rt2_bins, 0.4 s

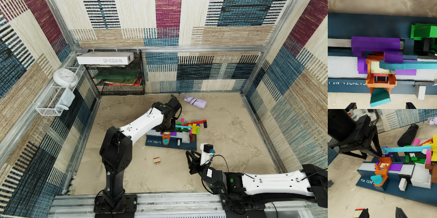R 181 -57 168, 87 43 -26, 30 -86 -42, 29. L 340 54 128, 23 -6 -97, -9 -100 4, 50. Camera -109 69 863, 63 0 -78, -2 -100 -1

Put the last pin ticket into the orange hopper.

0 128 128 128 128 128 128 172 88 139 117 126 132 155 112
